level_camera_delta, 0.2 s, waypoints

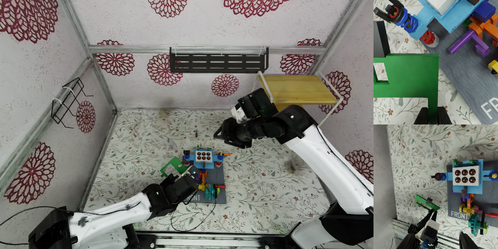R 120 501 361, -52 79 33, 82 57 -8, 48. L -44 711 293, 10 72 69, 68 46 -57, 8. Camera 833, -1 76 65, 100 1 0

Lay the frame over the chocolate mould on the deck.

R494502503496498502499 L535462529532491488492
